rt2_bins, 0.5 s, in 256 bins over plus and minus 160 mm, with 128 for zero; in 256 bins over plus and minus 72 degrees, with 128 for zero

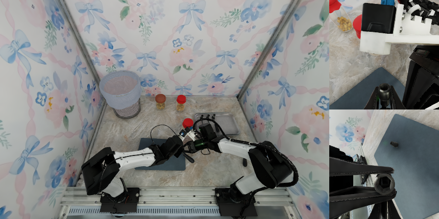R 218 -29 107, -10 88 -46, 44 -38 -81, 10. L 254 -16 126, 63 -47 -62, -66 -75 -10, 15. Camera -117 74 901, 63 0 -78, 0 -100 1

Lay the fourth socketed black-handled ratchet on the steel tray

0 128 128 128 128 128 128 255 125 131 125 128 128 128 255
